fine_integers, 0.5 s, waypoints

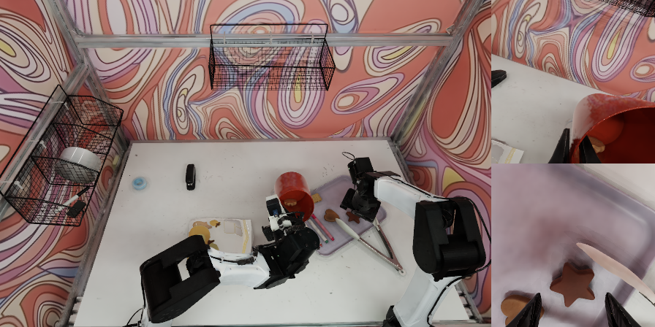R 371 -300 45, 20 -15 -97, -56 -83 1, 62. L 317 -17 193, 99 13 -9, 15 -95 28, 11. Camera -109 71 890, 64 0 -77, -1 -100 -1
37133,-29992,4478,28991,-8884,3686,6221,31662,-1697,19278,21982,4663,20410,1069

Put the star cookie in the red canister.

37264,-29924,2197,29169,-8785,3791,6306,31656,-1669,19285,21978,4686,20427,32
